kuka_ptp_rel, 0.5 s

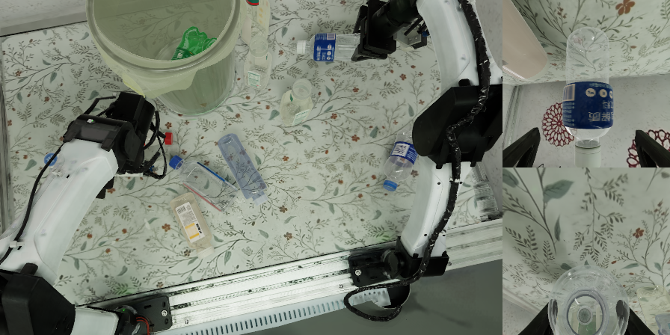R joints -8 142 134 -79 -16 99, 495 -327 96, 12 24 -96, -96 28 -5, 59. L joints -22 108 77 -69 -49 79, 337 308 134, 19 74 -64, -97 26 2, 89. Camera 149 -9 771, 17 -3 -98, -20 -98 0

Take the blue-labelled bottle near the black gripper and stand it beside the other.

R: PTP_REL {A1 -0.03, A2 0.30, A3 0.46, A4 -0.33, A5 -0.04, A6 -0.11}
R: GRIP(47.7)
L: GRIP(89.4)
